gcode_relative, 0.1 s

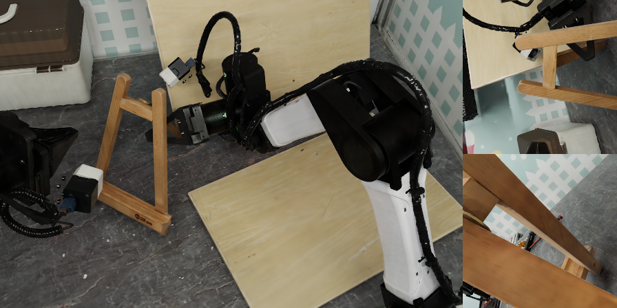R 371 35 140, -10 99 -9, 68 0 -74, 0. L 277 139 280, 69 -62 -39, -29 26 -92, 0. Camera -118 -2 728, 58 -12 -81, -20 -98 0

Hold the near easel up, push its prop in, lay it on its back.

T1 G91 G1 X-9.8 Y9.6 Z-10.2
T2 G91 G1 X0.5 Y-0.2 Z-0.4 A0.1 B0.2 C-0.1 S0.0
